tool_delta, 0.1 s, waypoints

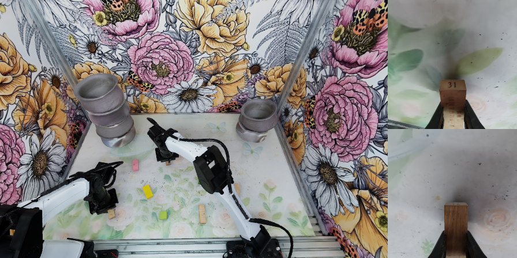R -130 830 534, -10 96 26, 97 3 26, 24. L -349 835 286, 0 100 -2, 89 1 45, 24. Camera 862, 0 75 66, 100 0 0

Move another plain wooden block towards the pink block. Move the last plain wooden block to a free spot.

R502504514497503502488 L500500511499501498488
